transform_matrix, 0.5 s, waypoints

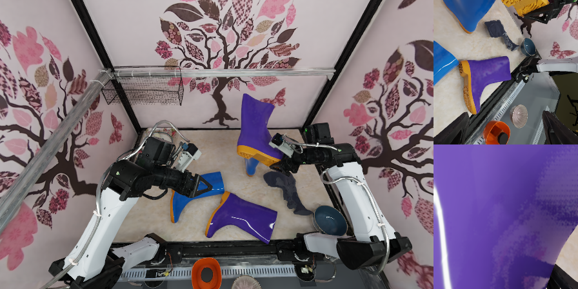R 280 -193 303, 44 52 -73, 84 -53 13, 81. L 145 107 358, 14 -76 -64, -57 -59 58, 85. Camera -123 60 882, 64 -1 -77, -2 -100 0
right matrix: 0.327 0.836 0.441 0.280 0.670 -0.534 0.515 -0.193 0.666 0.127 -0.735 0.303; gripper: 0.081
left matrix: 0.813 -0.566 0.137 0.145 -0.282 -0.589 -0.757 0.107 0.509 0.577 -0.638 0.358; gripper: 0.085

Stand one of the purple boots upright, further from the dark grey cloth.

right matrix: -0.200 0.944 0.263 0.234 0.775 -0.012 0.632 -0.172 0.600 0.330 -0.729 0.228; gripper: 0.040
left matrix: 0.918 -0.343 0.198 0.261 -0.005 -0.511 -0.859 0.136 0.396 0.788 -0.471 0.377
